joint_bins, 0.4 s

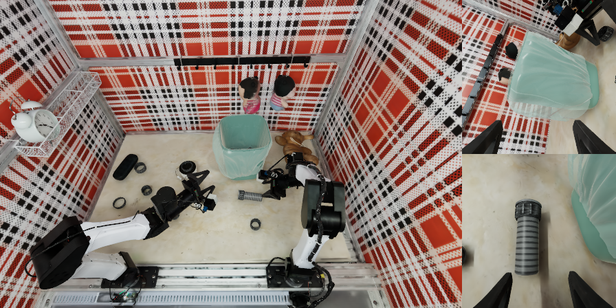R joints -6 102 64 -47 -43 -89, 332 -225 71, 12 67 -73, 99 -12 6, 63. L joints -46 77 28 45 -1 71, 289 9 215, 71 -70 -6, -28 -20 -94, 72. Camera -129 -86 890, 63 1 -78, 0 -100 -2

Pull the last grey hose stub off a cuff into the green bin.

130 128 123 137 128 132 164 123 139 127 146 119 141 191
